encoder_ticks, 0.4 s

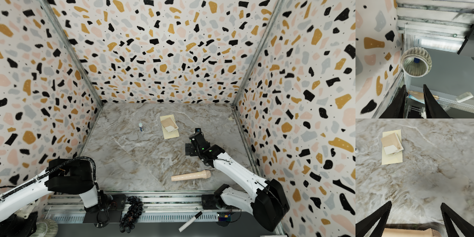R joints 34 64 43 -34 17 27, 263 -180 136, 61 7 -79, 7 -100 -4, 94. L joints 117 74 64 -68 0 110, -115 525 154, -9 17 -98, 13 -98 -18, 32. Camera -132 -58 884, 63 -2 -77, -1 -100 2
2438,2777,2534,1658,2236,2350,94,3381,2895,2771,1276,2048,3294,32

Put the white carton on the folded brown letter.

2318,2678,2514,1484,2191,2353,94,3381,2891,2775,1271,2048,3298,31
